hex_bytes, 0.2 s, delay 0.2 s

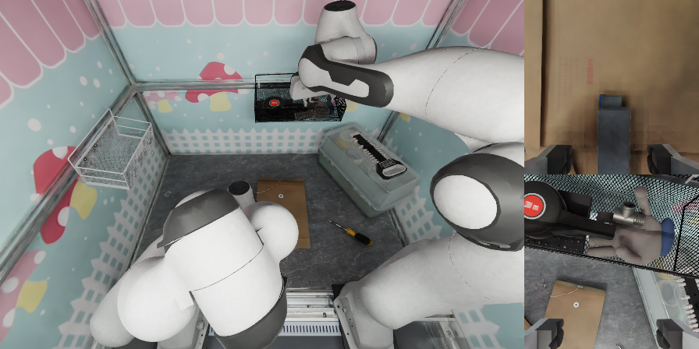R 191 416 666, 5 98 20, 98 -9 16, 68. L -79 844 400, 0 100 -1, -55 1 84, 54. Camera 887, -1 78 63, 100 1 0

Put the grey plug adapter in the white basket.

8008008008008008001F47FD80184080080080047D
